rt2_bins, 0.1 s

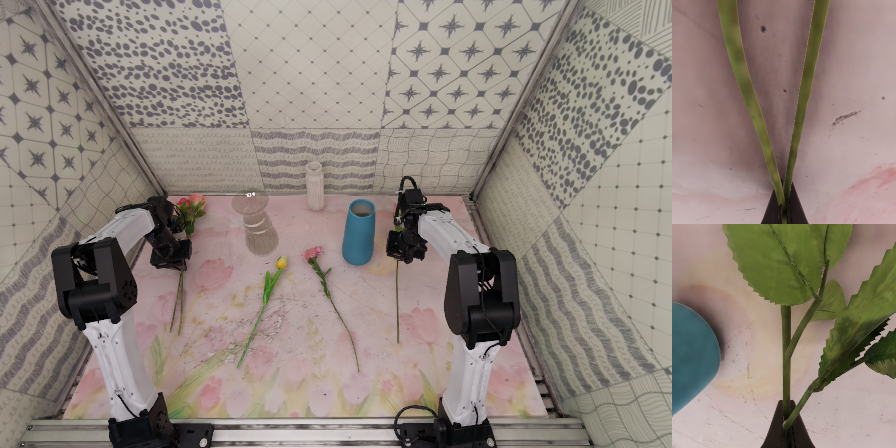R 437 -247 60, 19 10 -98, -18 -97 -13, 4. L 428 401 13, 0 0 -100, 21 -98 0, 4. Camera -46 -60 800, 63 0 -77, 0 -100 1

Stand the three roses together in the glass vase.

0 128 128 128 128 128 128 255 129 128 135 128 128 128 255
